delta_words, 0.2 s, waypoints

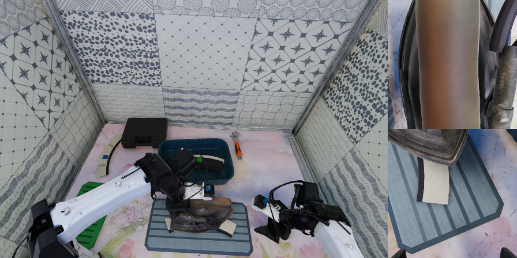R 251 699 230, -56 79 24, 41 1 91, 78. L -11 639 264, 33 94 2, -3 3 -100, 33. Camera 820, 2 72 69, 100 -2 0

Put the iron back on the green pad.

R right 0 close 1 L left 52 down 14 near 5 tipnear 4 ccw 2 tipleft 5 close 33
